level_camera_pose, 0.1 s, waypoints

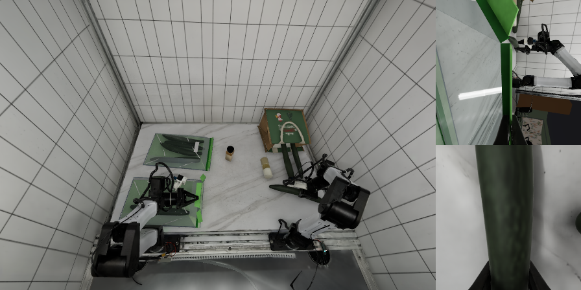R 470 886 370, -16 98 6, 31 -1 95, 34. L -75 808 305, 96 23 13, 23 -97 0, 1. Camera 909, 3 79 61, 100 -3 0
R618722343484598506531499595034 L481702326596523513523403500001

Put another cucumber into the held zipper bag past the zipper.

R616718341484599506531499595007 L481702326597522513522403500000
